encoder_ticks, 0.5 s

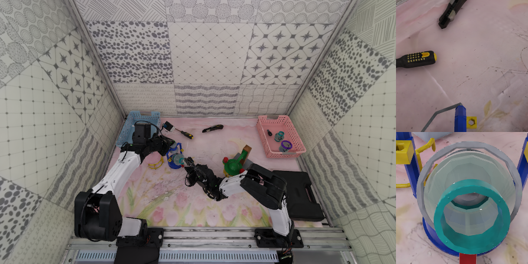R joints 57 119 53 42 10 3, 308 117 54, 63 66 -40, 72 -69 0, 0. L joints -6 80 60 -23 29 26, 377 186 206, 58 -57 -58, -70 -71 0, 6. Camera -112 59 886, 63 0 -77, 1 -100 1
2698,3401,2656,2528,2159,2087,0,1980,2960,2735,1789,2383,2348,6

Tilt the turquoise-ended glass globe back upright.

2687,3400,2733,2478,2156,2077,0,1980,2960,2729,1795,2383,2349,0
